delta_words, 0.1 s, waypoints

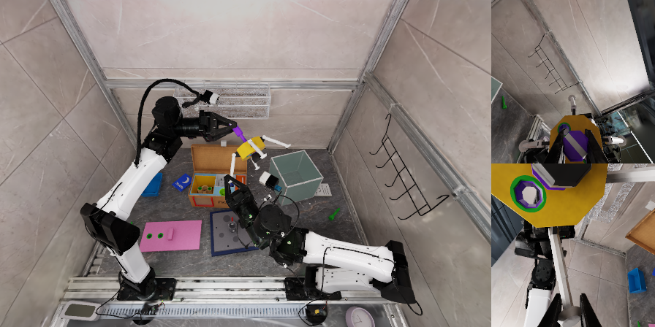R -42 475 337, -50 -13 85, 17 95 25, 18. L -37 395 480, 100 -4 0, -4 -88 -48, 19. Camera 905, 1 76 65, 100 -1 0

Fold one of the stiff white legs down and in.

R down 3 near 1 tipright 1 close 3 L right 0 tipaway 1 close 19
